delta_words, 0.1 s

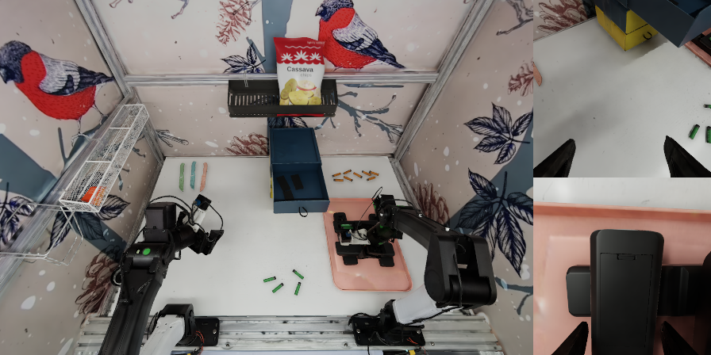R 325 844 369, -28 96 3, -1 -3 100, 66. L -177 663 360, 44 65 63, 82 0 -57, 80. Camera 880, -1 77 64, 100 1 0

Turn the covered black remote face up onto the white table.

R right 0 tipaway 0 close 3 L right 0 open 1
